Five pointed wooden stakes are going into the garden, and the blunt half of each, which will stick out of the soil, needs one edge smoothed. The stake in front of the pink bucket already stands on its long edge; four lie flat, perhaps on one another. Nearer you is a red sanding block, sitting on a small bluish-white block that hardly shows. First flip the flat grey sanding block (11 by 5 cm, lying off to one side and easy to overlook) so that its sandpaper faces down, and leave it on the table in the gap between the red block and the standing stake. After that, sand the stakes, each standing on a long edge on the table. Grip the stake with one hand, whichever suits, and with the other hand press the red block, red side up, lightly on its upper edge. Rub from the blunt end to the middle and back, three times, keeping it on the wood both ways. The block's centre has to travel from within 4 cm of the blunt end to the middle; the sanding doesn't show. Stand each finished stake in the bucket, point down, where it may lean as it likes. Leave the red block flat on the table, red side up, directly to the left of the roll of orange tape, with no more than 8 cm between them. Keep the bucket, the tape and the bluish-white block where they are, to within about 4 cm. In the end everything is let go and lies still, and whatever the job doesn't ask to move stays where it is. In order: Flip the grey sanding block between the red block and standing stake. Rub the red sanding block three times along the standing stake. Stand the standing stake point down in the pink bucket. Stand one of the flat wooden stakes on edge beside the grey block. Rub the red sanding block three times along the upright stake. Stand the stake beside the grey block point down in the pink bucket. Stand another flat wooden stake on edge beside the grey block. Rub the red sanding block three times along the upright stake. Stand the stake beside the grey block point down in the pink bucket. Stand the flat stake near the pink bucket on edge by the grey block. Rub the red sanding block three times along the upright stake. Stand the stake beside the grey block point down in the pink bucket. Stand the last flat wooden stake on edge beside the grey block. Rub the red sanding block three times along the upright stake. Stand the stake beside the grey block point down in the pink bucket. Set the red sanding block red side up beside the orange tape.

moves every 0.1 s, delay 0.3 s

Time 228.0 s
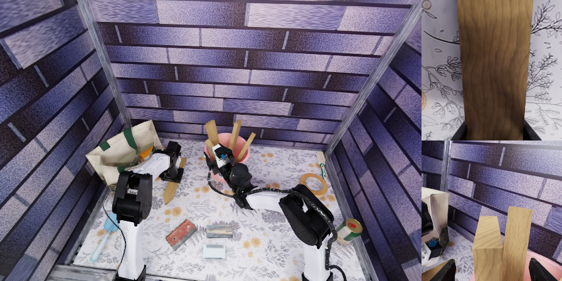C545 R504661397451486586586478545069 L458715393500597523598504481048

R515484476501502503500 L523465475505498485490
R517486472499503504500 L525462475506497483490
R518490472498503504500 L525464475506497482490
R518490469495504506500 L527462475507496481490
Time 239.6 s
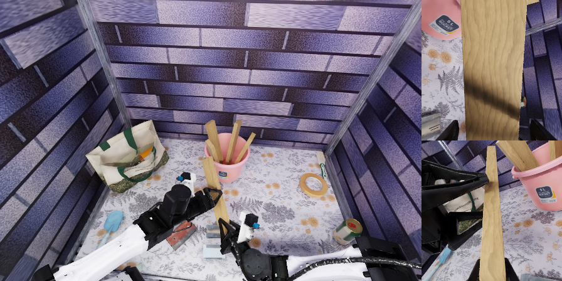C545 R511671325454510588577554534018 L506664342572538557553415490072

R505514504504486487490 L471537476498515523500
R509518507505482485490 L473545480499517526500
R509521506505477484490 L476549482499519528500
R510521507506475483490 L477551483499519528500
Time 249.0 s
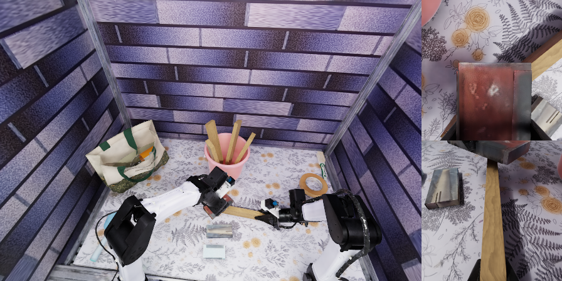C545 R551716347411542519521500598018 L511703354532592523564497423062

R501506499 L500502503
R501506499 L501500504
R501506499 L501500503
R501506499 L500500503
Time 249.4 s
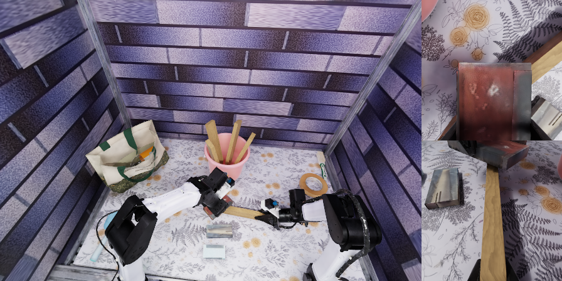C545 R551716347411542519521500598018 L511705354531592523564497423062

R501506499 L500500503
R501506499 L500500503
R501506499 L500500502
R501506499
R501506499
R501506499
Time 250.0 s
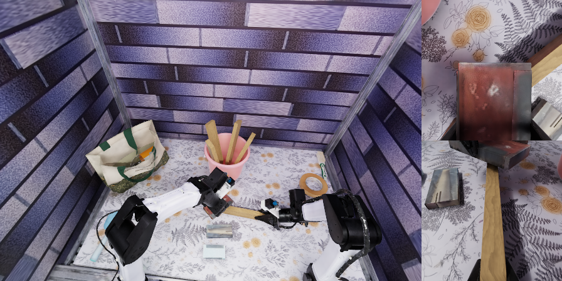C545 R551716347411542519521500598018 L511705354531592524564498423062

R501506499
R501506499 L488506503501502501490
R501506499 L475513507502503501490
R501506499 L472514506502504502490
R501506499 L464506509502502500490
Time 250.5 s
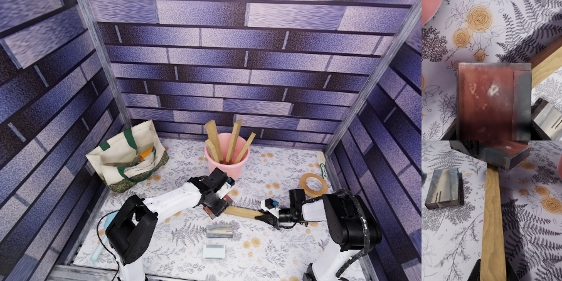C545 R551716347411542519521500598018 L511705354531592524564499423062

R501506499 L455505507500499502490
R501506499 L454506505499498503490
R501506498 L480506499497497503490
R501506499 L509506491496497501490
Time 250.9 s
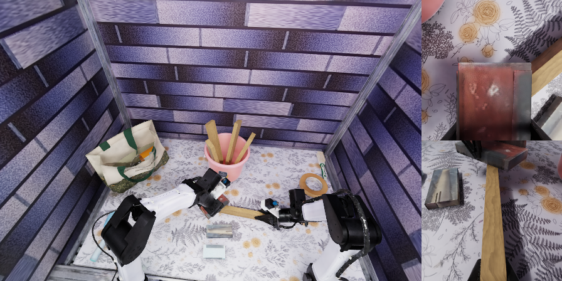C545 R551716348411542519521500598018 L506708357534591525562499422062

R501506499 L520506488496497501490
R501506499 L532506487496498500490
R501505499 L540506485495500498490
R501506498 L545506484495500498490
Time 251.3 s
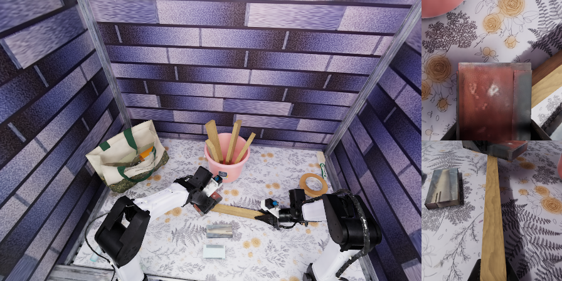C545 R551716348411542519521500598018 L500708359532590529566501425062

R501506499 L546506484495500499490
R501506499 L546507485495500499490
R501506499 L545507486495500500490
R501506499 L543507486495499500490
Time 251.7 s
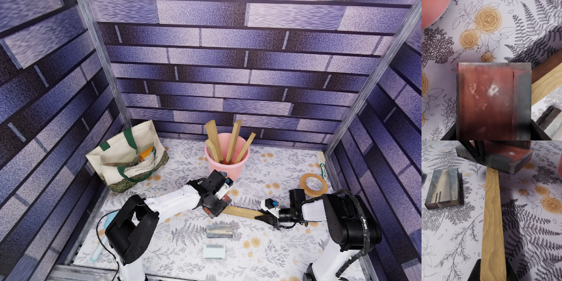C545 R551716348411542519521500598018 L512708356531591529566501425062

R501506499 L542507486495499500490
R501506499 L541507485495501500490
R501506499 L540506486496502500490
R501505499 L512507491496503502490
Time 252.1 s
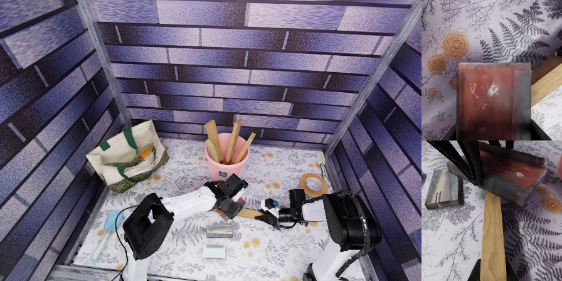C545 R551716348411542519521500598018 L527708353532590529566501425062

R501506499 L484507496497503503490
R501506499 L470507499497503504490
R501506499 L457508500496503505490
R501506499 L447508503496501506490
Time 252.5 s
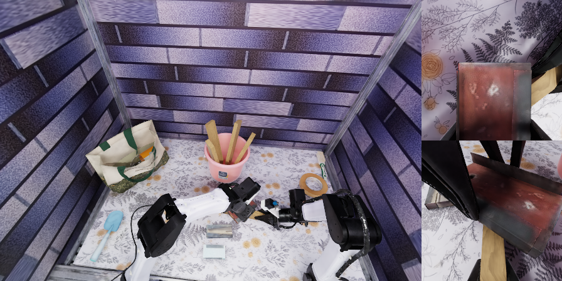C545 R551716348411542519521500598018 L537708351532590529564501423062

R501506499 L452508502496500507490
R501506499 L449508502496500507490
R501506499 L449508501497501507490
R501506499 L441508500497502507490
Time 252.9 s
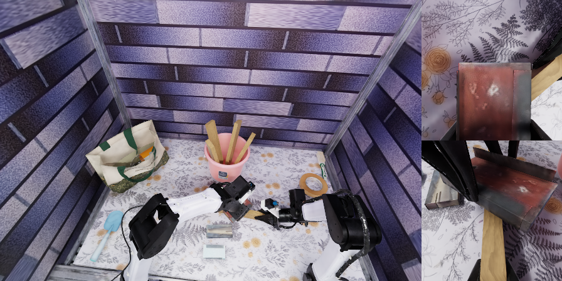C545 R551716348411542519521500598018 L530708352535589528562499422062

R501506499 L436508502496501507490
R501505499 L438507501496501506490
R501506498 L442506499496502506490
R501506499 L445506499496501505490
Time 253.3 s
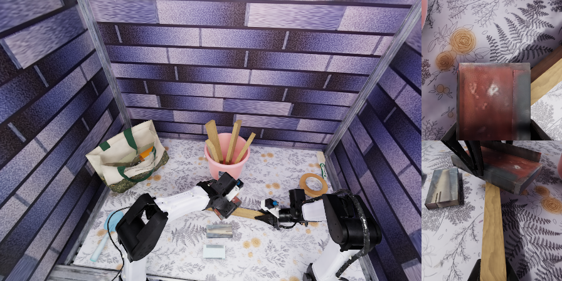C545 R551716348411542519521500598018 L519708355535590528563500422062

R501506498 L447505499496499504490
R501506499 L476505494496498502490
R501506499 L504505488495498501490
R501506499 L519505485495498501490
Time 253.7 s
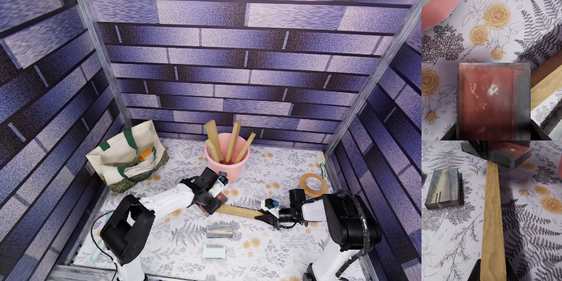C545 R551716348411542519521500598018 L504708359534590528564500423062

R501506499 L531506484495499500490
R501506498 L537506484495500500490
R501506499 L540506485495500501490
R501506499 L542506485495500501490
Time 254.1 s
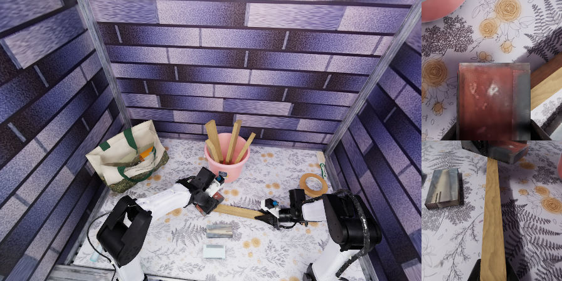C545 R551716348411542519521500598018 L503708359532590529567500425062

R501506499 L541507485495500501490
R501506499 L540507486495499501490
R501506499 L539507486495499501490
R501505499 L540507485495499502490
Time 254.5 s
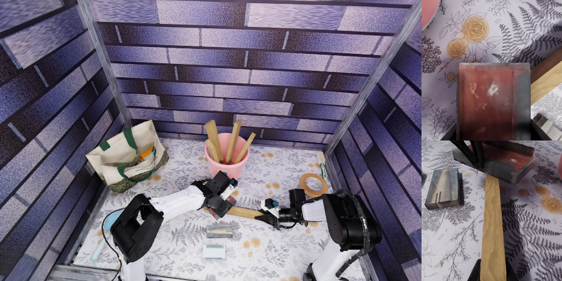C545 R551716348411541519521500598018 L517708355533590528565500424062

R501506499 L539507485496501502490
R501506499 L538507485496502502490
R501506499 L508507491497503503490
R501506499 L480507498497503505490
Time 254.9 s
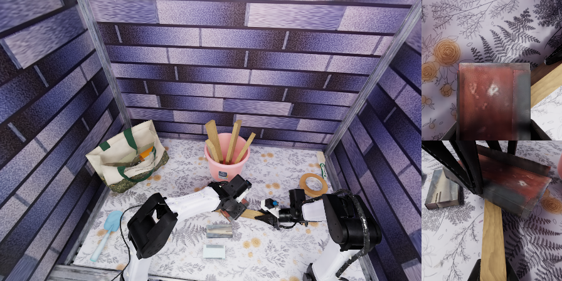C545 R551716348411541519521500598018 L531708352533590528566500424062

R501506499 L466507500497502505490
R501506499499501497490 L453508501497502506490
R501506499 L443508504497501507490
R501506499 L451508502497500508490
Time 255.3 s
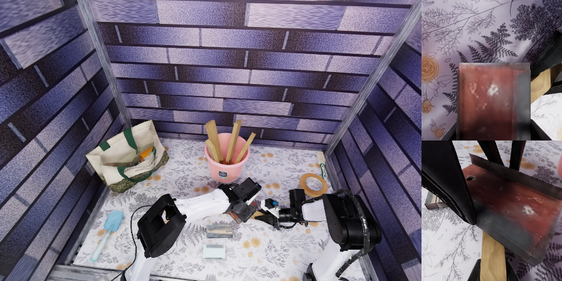C545 R551716348411541519521500598018 L538708350535590528563499422062

R501506499 L451507503497500507490
R501506499499500497490 L450507501497502506490
R501506499 L441507501496502506490
R501506499499500497490 L436507503496501507490
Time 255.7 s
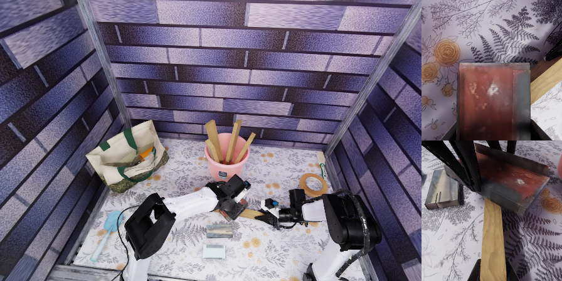C545 R551716348411541519521500598018 L528708353535590528563500422062

R501506499499500497490 L440506501496501506490
R501506499499500497490 L443506498496502506490
R501506499 L445506498496501505490
R501506499499500497490 L446505499496499505490
